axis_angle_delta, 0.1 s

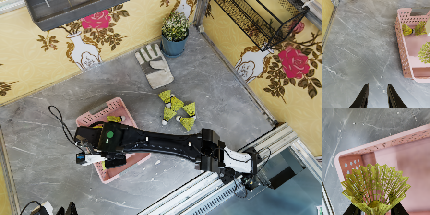R 264 131 108, -10 31 -95, 96 -21 -17, 40. L 185 303 173, 74 0 -67, 0 -100 0, 30. Camera 155 -3 754, 29 -17 -94, -48 -88 1

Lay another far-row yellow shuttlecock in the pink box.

right position: 0.1 1.1 -6.0; rotation: 0.25 -0.01 0.97 17.4; gripper: 3.6
left position: 0.0 0.0 0.0; gripper: 3.0
